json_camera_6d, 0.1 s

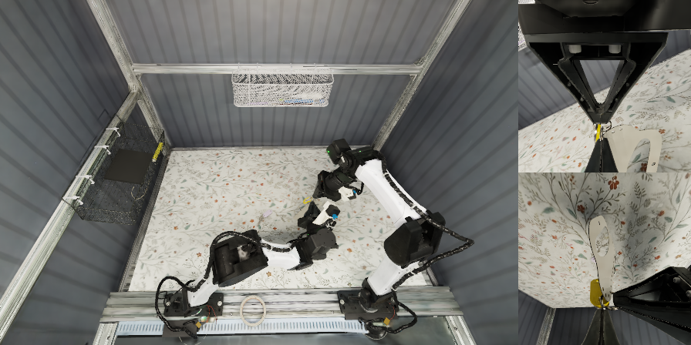R 212 87 812, -41 54 73, -6 78 -62, 2. L 198 121 817, 7 -77 63, 89 33 31, 2. Camera 900, 0 -61 -79
{"right": {"position": [0.212, 0.087, 0.812], "rotation": [0.908, 0.303, 0.290, -0.063, 0.782, -0.620], "gripper": 0.002}, "left": {"position": [0.198, 0.121, 0.817], "rotation": [0.447, -0.543, -0.711, 0.892, 0.328, 0.310], "gripper": 0.002}}

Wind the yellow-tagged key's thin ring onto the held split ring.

{"right": {"position": [0.214, 0.091, 0.813], "rotation": [0.912, 0.301, 0.277, -0.062, 0.771, -0.633], "gripper": 0.000}, "left": {"position": [0.199, 0.121, 0.818], "rotation": [0.442, -0.543, -0.714, 0.895, 0.323, 0.308], "gripper": 0.000}}
